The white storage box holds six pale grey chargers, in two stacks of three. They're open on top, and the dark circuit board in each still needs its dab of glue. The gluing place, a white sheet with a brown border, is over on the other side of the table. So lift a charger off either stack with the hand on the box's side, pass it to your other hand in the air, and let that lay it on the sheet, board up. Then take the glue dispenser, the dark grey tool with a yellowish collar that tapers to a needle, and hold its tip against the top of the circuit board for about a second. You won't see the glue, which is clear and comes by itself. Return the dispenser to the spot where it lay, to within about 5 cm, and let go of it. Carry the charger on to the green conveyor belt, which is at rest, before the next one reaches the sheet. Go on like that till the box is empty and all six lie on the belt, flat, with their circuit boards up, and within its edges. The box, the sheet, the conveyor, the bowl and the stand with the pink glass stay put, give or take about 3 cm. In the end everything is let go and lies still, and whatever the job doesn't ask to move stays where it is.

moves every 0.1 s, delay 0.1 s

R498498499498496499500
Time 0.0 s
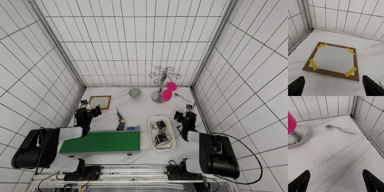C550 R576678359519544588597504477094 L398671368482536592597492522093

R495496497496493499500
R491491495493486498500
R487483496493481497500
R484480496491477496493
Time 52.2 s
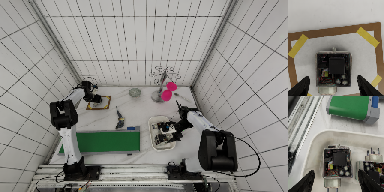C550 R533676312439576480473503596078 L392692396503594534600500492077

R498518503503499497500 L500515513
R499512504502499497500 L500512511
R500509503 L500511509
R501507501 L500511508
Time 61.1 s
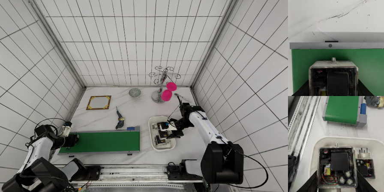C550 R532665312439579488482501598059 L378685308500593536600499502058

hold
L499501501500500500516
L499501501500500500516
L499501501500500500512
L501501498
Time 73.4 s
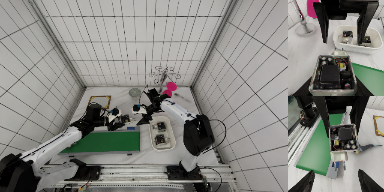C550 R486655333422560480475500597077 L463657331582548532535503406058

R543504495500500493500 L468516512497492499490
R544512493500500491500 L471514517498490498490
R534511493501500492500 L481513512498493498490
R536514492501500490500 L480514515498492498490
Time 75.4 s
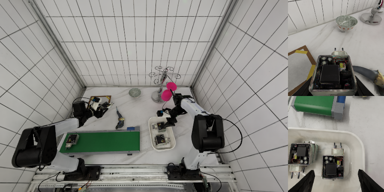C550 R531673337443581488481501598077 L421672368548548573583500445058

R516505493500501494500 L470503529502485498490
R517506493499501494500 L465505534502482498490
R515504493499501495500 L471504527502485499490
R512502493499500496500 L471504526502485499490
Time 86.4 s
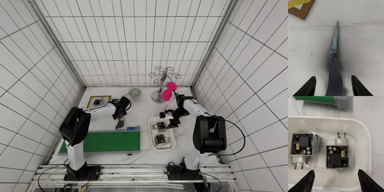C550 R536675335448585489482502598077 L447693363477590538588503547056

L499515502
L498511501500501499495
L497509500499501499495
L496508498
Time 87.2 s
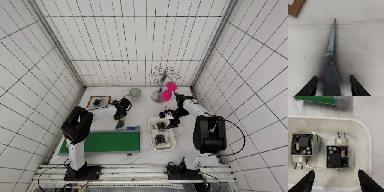C550 R536675335448585489482502598077 L447697364478589540588501547052

L498504498
L500502499
hold
hold
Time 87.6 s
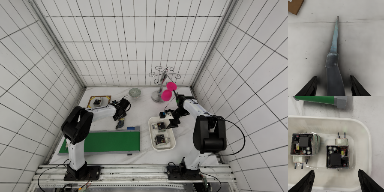C550 R536675335448585489482502598077 L446698363478590538588501547052

L501500500500500500490
L500500500500500500490
L500500500500500500495
hold
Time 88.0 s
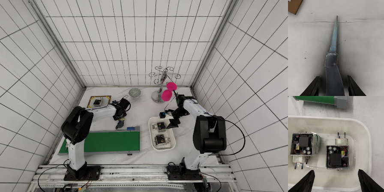C550 R536675335448585489482502598077 L446698363479590538588501547043

hold
hold
L500500500500500501476
L500500500500500500476
L501500500500500500486
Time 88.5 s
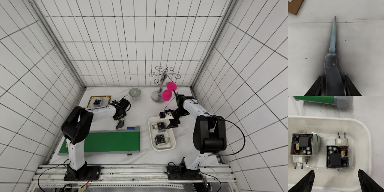C550 R536675335448585489482502598077 L446698363478590538589502546034

L501500500500500500486
L501500500500500500486
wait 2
L501489500
L501479500
L498458501
L496437503
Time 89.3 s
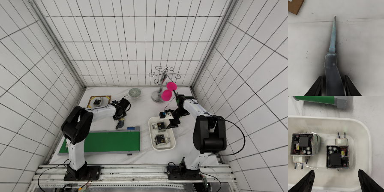C550 R536675335448585489482502598077 L446698363478590537589503546034

L485433507501500497490
L473433510502499495490
L463442510501499495490
L457456508498501497490
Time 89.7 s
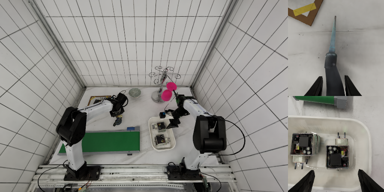C550 R536675335448585489482502598077 L441686364479592533588503548034

L459465508497503496490
L460468508498504496490
L460466510499504495490
L461465511500504495490
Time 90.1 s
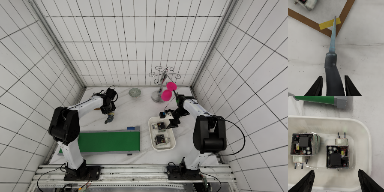C550 R536675335448585489482502598077 L426684365480595524587506550034

L462464512501505494490
L463467511501505495490
L467471509500505496490
L473474508500505497490
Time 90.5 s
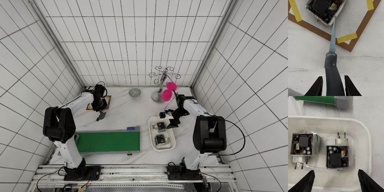C550 R536675335448585489482502598077 L412680368485597520587503550034

L482479507500505497490
L486486505499504497490
L488490504499504498490
L489490503500503498490
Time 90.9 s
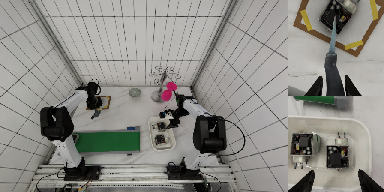C550 R536675335448585489482502598077 L405677370488598518587502548034

L489489504
L492487505502502499490
L495489506503502499490
L497491506503502499490
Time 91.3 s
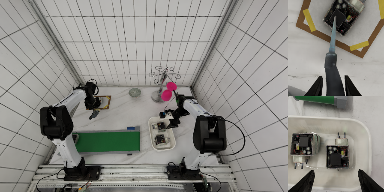C550 R536675335448585489482502598077 L402679369489598516588502548034

L498493506503501500490
L498493505503501500490
L498492505503501500490
L498491505504501500490
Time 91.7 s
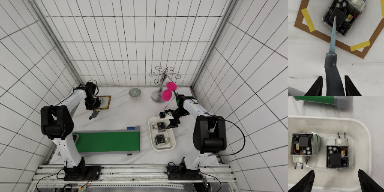C550 R536675335448585489482502598077 L402680370490598515588502547034

L498490504504501500490
L498490503503501500490
L498490502
L498491502
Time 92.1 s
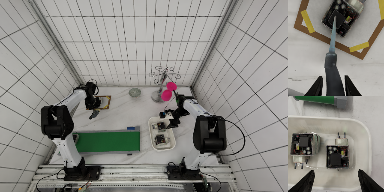C550 R536675335448585489482502598077 L402680370490598516589502546034

L499491502
L499491502
L500491502
L500491502
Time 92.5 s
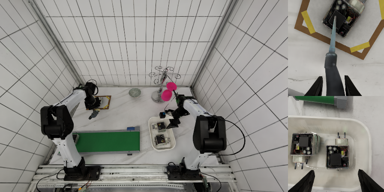C550 R536675335448585489482502598077 L401680370490598516589502546034

L500491502
L500491503
L500492503
L500494502
L500497500
hold
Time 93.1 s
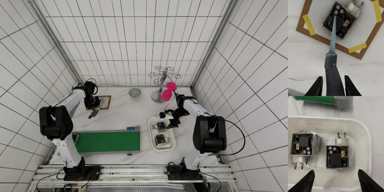C550 R536675335448585489482502598077 L401677371490598518589501546034

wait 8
L503506498499499499490
L505511497498499499490
L505515496
L505518495
L504517495
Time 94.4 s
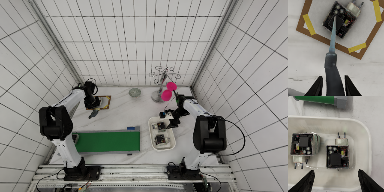C550 R536675335448585489482502598078 L401678371490598518589501546034

L504516498
L504516499
L503516499
L503516498
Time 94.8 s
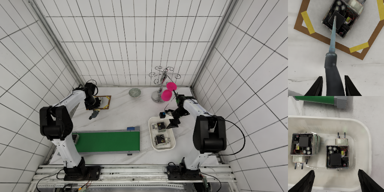C550 R536675335448585489482502598078 L401680370490598518589501546034

L503514498
L504514498
L504515497
L504515497
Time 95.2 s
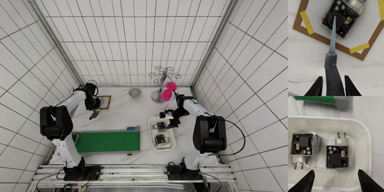C550 R536675335448585489482502598078 L401681370490598518589500546034

L503514496
L503514496497500499490
L504514496497500499490
L504514496497500499490
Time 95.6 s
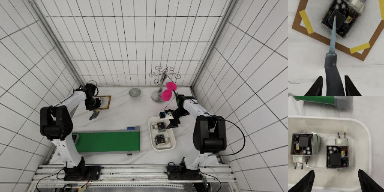C550 R536675335448585489482502598078 L401681370490598518589500546034

L504514496497500499490
L504515496497500499490
L504514496497500499490
L504514496497500500490
L503514496497500500490
L503514496497500500490
L502512497497500500490
L502510498
